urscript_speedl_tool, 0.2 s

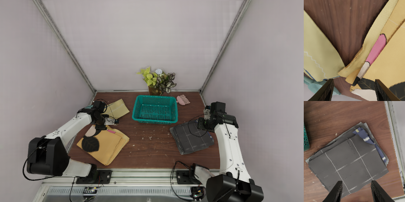R 319 619 307, 9 93 35, 96 0 -26, 45. L -359 708 370, -7 97 23, 1 24 -97, 62. Camera 798, -1 76 65, 100 1 0

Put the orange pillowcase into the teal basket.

speedl(in_tool([0.002, 0.003, 0.001, -0.02, 0.01, 0.05]), a=5) # right
rq_move(134) # right
speedl(in_tool([0.033, 0.019, -0.001, -0.69, 0.16, 0.91]), a=5) # left
rq_move(108) # left
